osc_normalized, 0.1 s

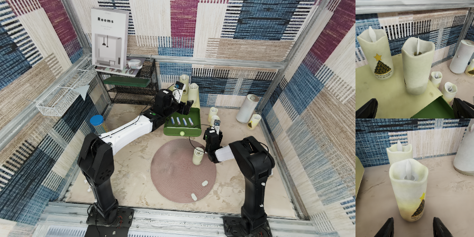R 484 -194 76, 93 -24 -27, -25 -97 -2, 47. L 492 3 305, 83 -51 -23, -53 -85 1, 86. Camera -99 6 817, 66 3 -75, 7 -100 1

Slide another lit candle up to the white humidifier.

[0.005, -0.004, 0.019, 0.005, -0.015, -0.013, 0.00, 0.000, 0.000, 0.000, 0.000, 0.000, 0.000, -0.86]
